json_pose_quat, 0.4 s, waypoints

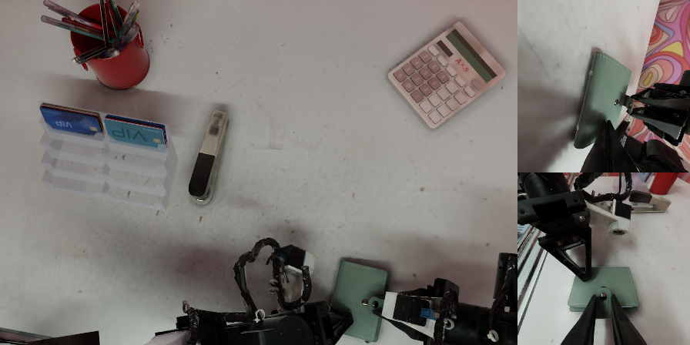R 180 -170 50, 6 82 -57, 100 -7 1, 20. L 153 -120 31, 30 -76 -57, 21 -53 82, 0. Camera 158 -5 817, 23 6 -97, 18 -98 -1
{"right": {"position": [0.180, -0.170, 0.050], "rotation": [0.314, -0.648, -0.604, -0.343], "gripper": 0.020}, "left": {"position": [0.153, -0.120, 0.031], "rotation": [0.456, 0.870, 0.165, 0.088], "gripper": 0.000}}

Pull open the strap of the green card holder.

{"right": {"position": [0.173, -0.173, 0.043], "rotation": [0.309, -0.656, -0.609, -0.321], "gripper": 0.000}, "left": {"position": [0.148, -0.114, 0.024], "rotation": [0.443, 0.878, 0.161, 0.082]}}
